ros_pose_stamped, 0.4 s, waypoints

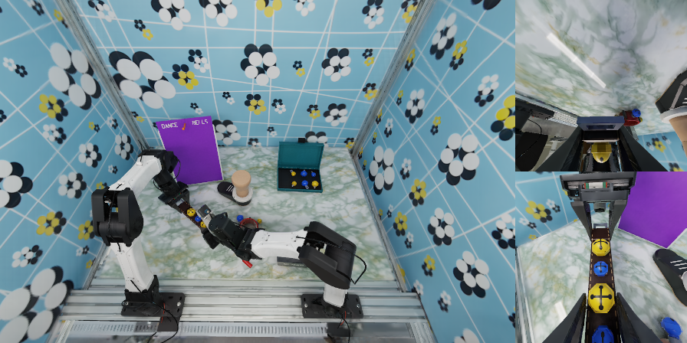R 238 139 125, 52 68 -51, 78 -63 -4, 40. L 322 246 115, -23 -28 -93, 79 -62 -1, 40. Camera -110 -53 880, 63 1 -78, 1 -100 0
right_pose: {position: {x: 0.2378, y: 0.1393, z: 0.1245}, orientation: {x: -0.788, y: -0.366, z: -0.438, w: 0.230}}
right_gripper: {position: 0.0395}
left_pose: {position: {x: 0.3216, y: 0.2463, z: 0.1148}, orientation: {x: 0.883, y: 0.432, z: -0.170, w: 0.075}}
left_gripper: {position: 0.0400}

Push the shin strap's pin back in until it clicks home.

right_pose: {position: {x: 0.2055, y: 0.0952, z: 0.1479}, orientation: {x: -0.799, y: -0.371, z: -0.420, w: 0.217}}
right_gripper: {position: 0.0399}
left_pose: {position: {x: 0.3221, y: 0.2464, z: 0.1149}, orientation: {x: 0.883, y: 0.432, z: -0.169, w: 0.075}}
left_gripper: {position: 0.0000}
